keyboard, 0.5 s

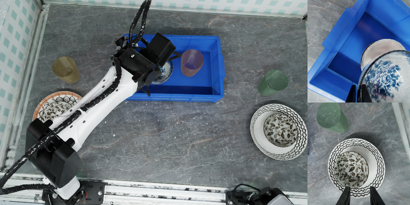R 504 661 121, -8 87 48, 92 25 -30, 27. L -33 689 308, -8 91 40, 84 -15 52, 5. Camera 846, 1 96 29, 100 -1 0

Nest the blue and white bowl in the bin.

R> d1 r12 w3 L> a6 f10 w11 x5
